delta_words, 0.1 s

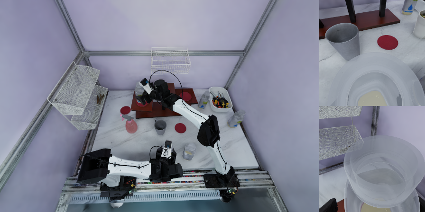R -113 611 592, -81 29 50, 50 -8 86, 91. L 52 757 274, 20 47 86, 97 1 -23, 62. Camera 883, 1 79 62, 100 -1 0

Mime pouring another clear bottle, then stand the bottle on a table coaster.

R right 22 up 11 near 12 tipaway 1 ccw 1 tipleft 1 open 1 L right 12 up 37 away 13 tipnear 7 ccw 1 tipright 14 close 40
